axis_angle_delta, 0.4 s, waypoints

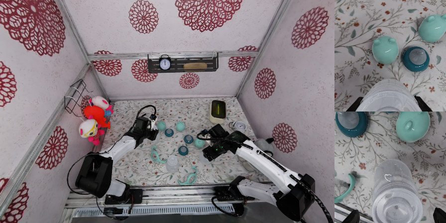R 186 -189 144, 22 12 -97, 50 -86 0, 83. L 357 145 120, 62 -36 -70, -50 -86 0, 57. Camera -138 54 895, 64 0 -76, -3 -100 -2

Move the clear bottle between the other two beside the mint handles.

right position: 1.0 0.6 -3.8; rotation: -0.41 0.91 -0.07 0.6; gripper: 8.2
left position: 0.0 0.0 -2.0; rotation: 0.34 0.93 0.12 0.3; gripper: 4.5
